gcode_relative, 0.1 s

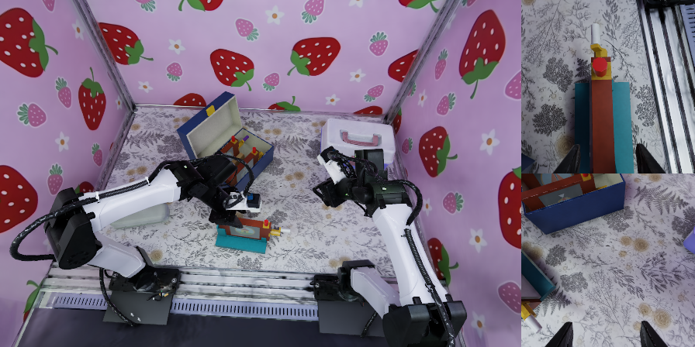R 238 -213 214, 51 44 -74, 60 -80 -6, 52. L 153 22 154, -10 -55 -83, -99 14 3, 43. Camera -194 -42 911, 56 1 -83, 4 -100 1

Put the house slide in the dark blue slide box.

T1 G91 G1 X5.1 Y-0.7 Z2.2 A0.8 B-1.7 C-1.7 S51.9
T2 G91 G1 X0.4 Y0.2 Z0.7 A-0.2 B-0.1 C-0.2 S43.8
